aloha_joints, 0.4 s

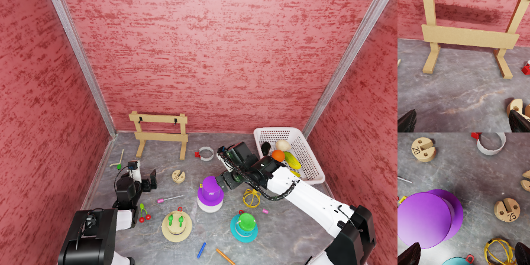R joints 39 94 84 -49 4 0, 332 -52 196, 45 26 -85, 60 -80 7, 91. L joints 5 88 21 50 8 -4, 392 311 118, 95 -7 -29, -4 -99 11, 91. Camera -97 72 888, 69 0 -72, 1 -100 2
[0.085, 1.535, 0.363, 0.881, 0.146, -0.078, 1.00, 0.675, 1.643, 1.465, -0.848, 0.071, 0.004, 1.00]

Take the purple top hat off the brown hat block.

[0.085, 1.535, 0.363, 0.881, 0.146, -0.078, 1.00, 0.726, 1.800, 1.679, -1.042, 0.013, -0.031, 1.00]
